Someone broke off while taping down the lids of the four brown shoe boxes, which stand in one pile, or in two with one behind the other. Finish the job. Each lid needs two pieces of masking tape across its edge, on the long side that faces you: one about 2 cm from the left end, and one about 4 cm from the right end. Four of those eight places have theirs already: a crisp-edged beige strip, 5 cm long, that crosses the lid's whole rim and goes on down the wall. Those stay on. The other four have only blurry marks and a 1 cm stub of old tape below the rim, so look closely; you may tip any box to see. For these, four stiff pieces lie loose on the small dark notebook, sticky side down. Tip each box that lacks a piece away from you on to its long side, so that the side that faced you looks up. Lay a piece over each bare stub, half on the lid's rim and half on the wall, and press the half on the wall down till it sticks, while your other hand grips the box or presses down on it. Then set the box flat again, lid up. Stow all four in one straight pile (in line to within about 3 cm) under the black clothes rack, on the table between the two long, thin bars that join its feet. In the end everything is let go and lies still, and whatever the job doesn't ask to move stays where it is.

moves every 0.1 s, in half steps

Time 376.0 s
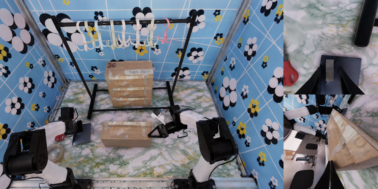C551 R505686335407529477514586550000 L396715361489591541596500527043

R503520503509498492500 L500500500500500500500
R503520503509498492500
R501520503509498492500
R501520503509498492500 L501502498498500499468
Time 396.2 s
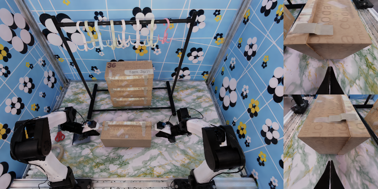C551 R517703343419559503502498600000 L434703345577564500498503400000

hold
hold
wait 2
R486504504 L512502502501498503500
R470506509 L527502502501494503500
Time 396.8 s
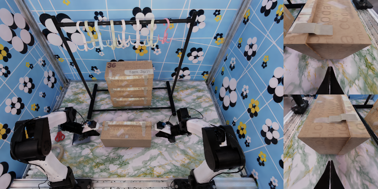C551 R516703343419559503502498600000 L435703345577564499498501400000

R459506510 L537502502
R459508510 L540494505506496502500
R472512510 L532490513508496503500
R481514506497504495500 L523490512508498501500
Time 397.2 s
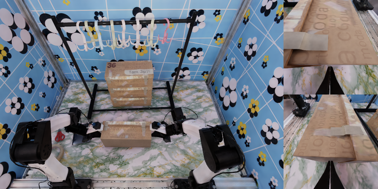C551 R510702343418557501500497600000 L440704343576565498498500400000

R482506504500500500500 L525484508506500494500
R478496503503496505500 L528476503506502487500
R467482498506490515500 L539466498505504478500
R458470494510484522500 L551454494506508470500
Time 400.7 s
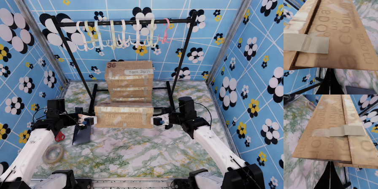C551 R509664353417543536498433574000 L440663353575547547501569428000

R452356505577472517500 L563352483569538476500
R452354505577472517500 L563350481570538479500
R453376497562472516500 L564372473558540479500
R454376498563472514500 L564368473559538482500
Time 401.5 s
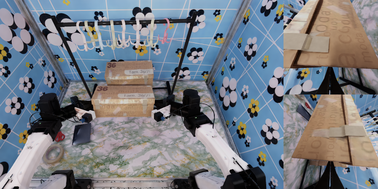C551 R510645363417524551498408539000 L441643361575524562501593463000

R449394500561466512500 L566376484562538491500
R447388501568462512500 L567374495568536491500
R444386503570460511500 L570370500572536492500
R441384499572458511500 L568366499576536494500
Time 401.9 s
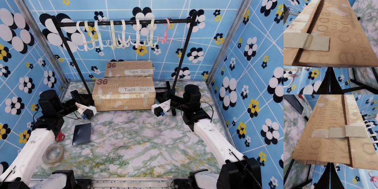C551 R511639371418515555497402522000 L441637368575513565500598481000

R441394495560458509500 L569374495565536494500
R439406488548458508500 L570384487554536497500
R438416477538456506500 L570396479543536497500
R436428470532456506500 L571406471537534497500
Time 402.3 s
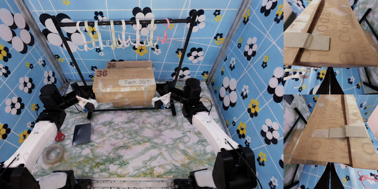C551 R511633378418507556498400509000 L442630375576505565500600493000

R436440464528458505500 L570416466533534496500
R435446462523458506500 L571424464530534497500
R435448462523458506500 L571424464528536497500
R435446462523458506500 L571422464528536497500
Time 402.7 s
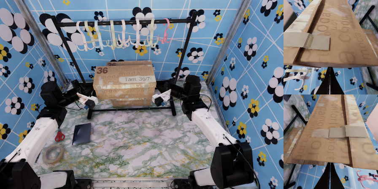C551 R511632382417506556498400508000 L442629378576504565500600494000

R433446461523458506500 L571422463528536497500
R433448455522458505500 L571426456528536497500
R433450448522460505500 L571428452528536497500
R434452444522460505500 L572432448528536497500
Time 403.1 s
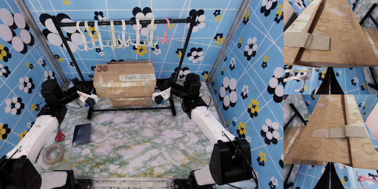C551 R511631383417506556498400507000 L442628380576503565500600495000

R434452444520460504500 L570432447526536498500
R434454444520460504500 L571432446526536498500
R434454444520460504500 L571432446526536498500
R434454444520460504500 L571434446526536498500
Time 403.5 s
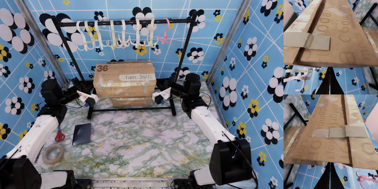C551 R511630383417505556498400507000 L442628380576503565500600495000

R434456444520460504500 L571434446526536498500
R434456444520460504500 L571434446526536498500
R434432463524460504500 L568420472528532497500
R435410485527462502500 L566404497532530498500
R437414481527462502500 L567408495532530498500
R437436494522464503500 L570420506530530497500
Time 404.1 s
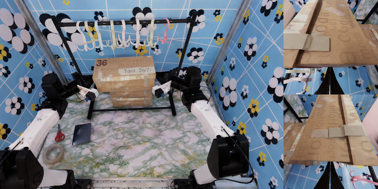C551 R511622388417502556498400500000 L442624386576502565500600498000

R438466509514464503500 L573430516528528499500
R439480530510466501500 L574428531528528497500
R438484541508466501500 L577426536528528497500
R439480539510468501500 L581424535530528497500
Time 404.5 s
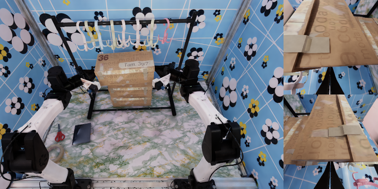C551 R511622400416501554498400500000 L442626399576503565500600496000

R438476534510468501500 L582420532530528497500
R437482536510470501500 L584424532528526497500
R437486538508470501500 L586432533527526496500
R436490536508472501500 L587438531526526498500
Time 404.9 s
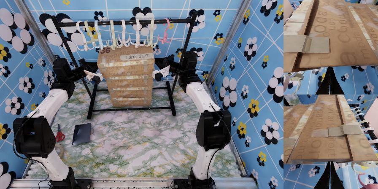C551 R512621414416500554498400498000 L443625412576502565500600498000

R436500529508474501500 L585446522527524496500
R438506522510476501500 L584448515528524497500
R430526502506472500500 L589472494522526497500
R423544485502470501500 L594490478516528497500
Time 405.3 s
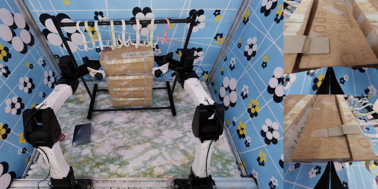C551 R512626422416502554498400500000 L444630421576503565500600496000

R423532472504470501500 L594478464518528497500
R446516478506480502500 L569472470516520497500
R466508489506488502500 L546474482513510498500
R466504489506488502500 L544474483513510498500
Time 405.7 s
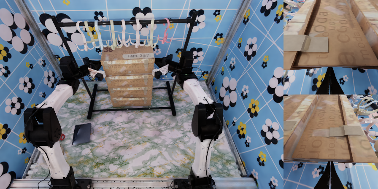C551 R513629423416503554498400502000 L444631421576502565500600497000

R482498496506494502500 L527476488511504497500
R495496503506498502500 L513478494509500499500
R504496508504502501500 L503480499509496499500
R510496509504504501500 L497480501509494499500
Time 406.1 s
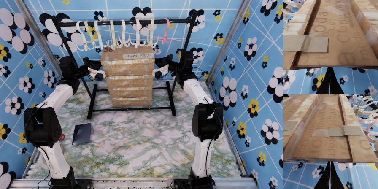C551 R513629423416503553498400502000 L444631421576502565500600497000

R516496509503504503500 L490482499507494498500
R521496507503506503500 L484482497507494498500
R520496504 L485478493507494498500
R525494506501506503500 L479474493507494498500
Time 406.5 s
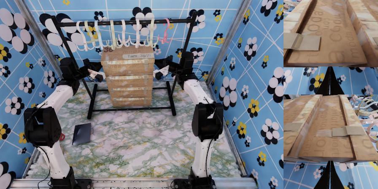C551 R513631422415503552498400503000 L443633421576504565500600495000

R528486505503508503500 L477468492509494499500
R528482505503508503500 L478464491511494499500
R524482504503508503500 L482460490511494499500
R518478502506508502500 L489458490513496500500
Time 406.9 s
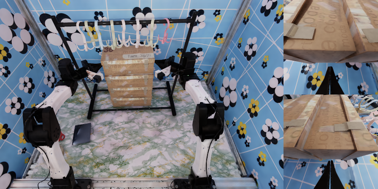C551 R516632423415504553498400505000 L440636421575506565500600491000

R514478503506508502500 L493452489515496499500
R512476502506508502500 L495450490517496499500
R512474502506508502500 L497448491517494499500
R512474502506508502500 L497446491517494499500
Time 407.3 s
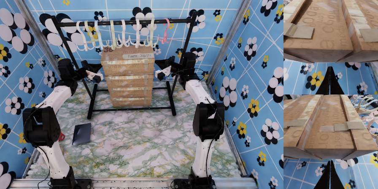C551 R516632422415504553499400505000 L440636421576506565500600490000

R511476504506508502500 L496446492517494499500
R509484505506506502500 L496450494517494499500
R506492506 L496464499513494500500
R504500506 L497482501506496500500
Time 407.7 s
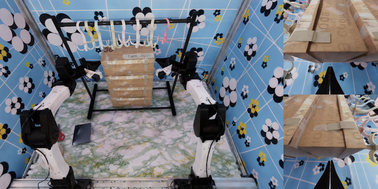C551 R517629422416502554499400502000 L440629419575502566500600498000

R501502504 L499498504
L499504504
L501504503
L501504503
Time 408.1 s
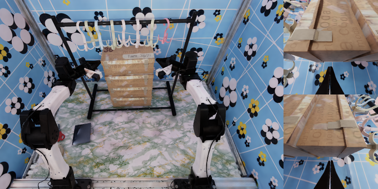C551 R517629423417501555500400502000 L439629420574501567500600498000

L501504503
L502504501
L502504501
hold
L502504501
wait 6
R508502477 L492502479
R516500457502498501500 L487502458503502499500
R525502430 L479506430
R531484413508498501500 L473494411506502500500
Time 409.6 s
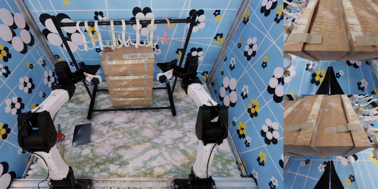C551 R520634417417504556499400506000 L438634414574504567500600494000

R528472416513496500500 L476480414511504499500
R520472414513496500500 L478478413513504500500
R516482419511496499500 L481488418511504499500
R515496423506496500500 L480500422506504500500
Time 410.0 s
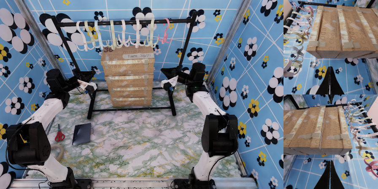C551 R523633406417502556500400504000 L434633403574502568500600496000

R511492447506496500500 L487494445506504500500
R510490457506498500500 L488492454506504500500
R511494461 L490496459
R511498460 L487500458
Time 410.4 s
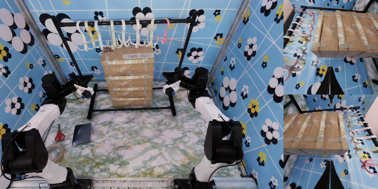C551 R525634398417502556500400503000 L432634395574502567501600497000

R511494461 L490498461
R509492467 L492494466
R506492470 L494496468504502501500
R506494475502498501500 L493498470
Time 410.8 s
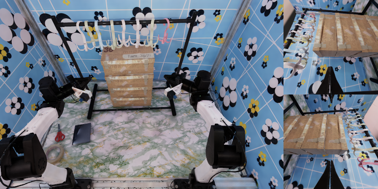C551 R526634394417501556500400502000 L430634391574501567501600497000

R506496475 L492500472
R508496475 L492502472
R505494478 L495502477
R503492484 L497500482
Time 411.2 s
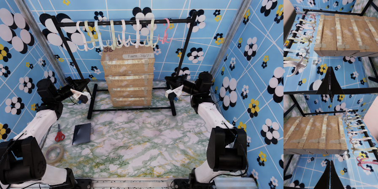C551 R527634391417501556500400502000 L429634389574501567501600497000

R502492488 L498498487
R501494490 L497500489
R501496490 L499500489
R501494492 L499500489
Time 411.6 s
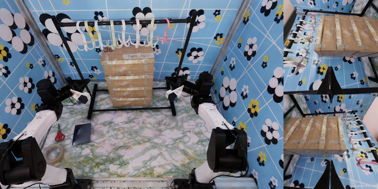C551 R527634391417501555500400502000 L429634388574501567501600497000

R501496496 L499498491
L500496494
L499496497
hold
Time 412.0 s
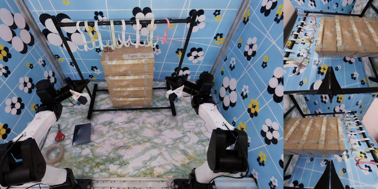C551 R528633390416501555500400501000 L429634387575501567501600498000

hold
hold
R500502500498502499540 L500502500500498500540
R500502500498502499540 L500502500498498499540
R500500500498502499540 L500502500500498500540
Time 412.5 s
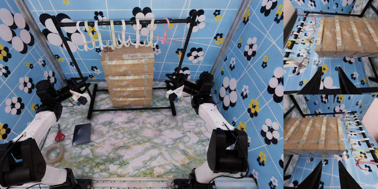C551 R528633390416501555500400501042 L429634387575501567500600498042

R500502500498500499540 L499498502500498500540
R500502500498500499540 L499500502500498500540
R498502499498500499526 L499500502500498500527
R500502500500500500510 L499500502500500500511
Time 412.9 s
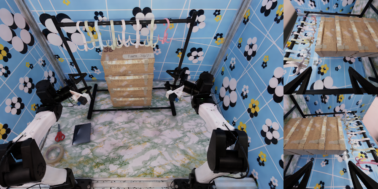C551 R528633390416501555500400502089 L429634387575501567500600498089

hold
hold
hold
hold
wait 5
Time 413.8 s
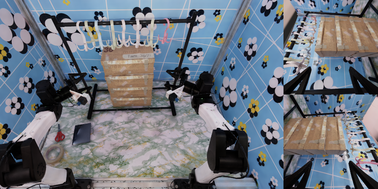C551 R528633390416501555500400502091 L429634387575501567500600498091

hold
hold
hold
hold
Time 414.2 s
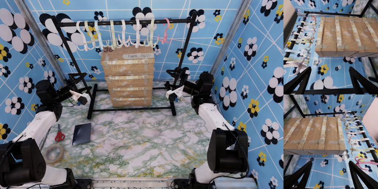C551 R528633390416501555500400502091 L429634387575501567500600498091

hold
hold
hold
hold
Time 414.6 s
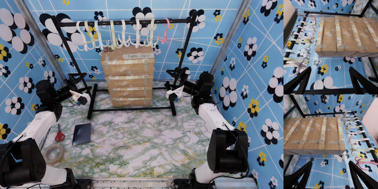C551 R528633390416501555500400502091 L429634387575501567500600498091

hold
hold
hold
hold
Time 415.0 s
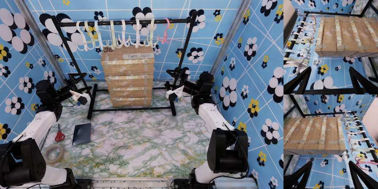C551 R528633390416501555500400502091 L429634387575501567500600498091

done
